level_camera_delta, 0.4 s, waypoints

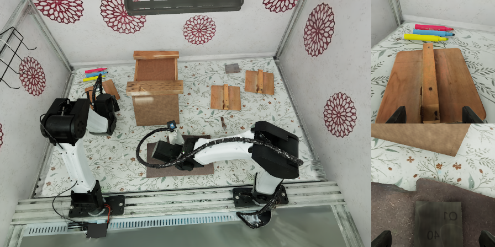R -49 784 385, -16 74 66, 96 -5 28, 85. L -398 810 645, -39 35 85, 91 4 40, 55. Camera 861, -2 85 53, 100 2 0

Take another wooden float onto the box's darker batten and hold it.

R506500500500501496501 L493488500507493500501
